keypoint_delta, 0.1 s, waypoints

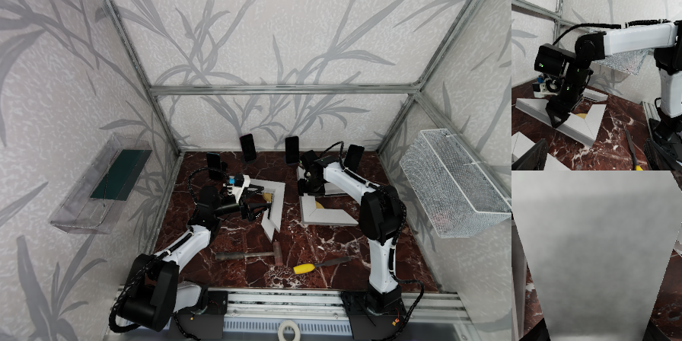R 208 817 497, -8 99 11, 100 8 -1, 59. L 9 626 373, 97 1 25, 24 -27 -93, 86. Camera 892, -2 79 62, 100 3 0

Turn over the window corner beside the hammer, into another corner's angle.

R505522487532509475502497476 L501500499498501504500498496
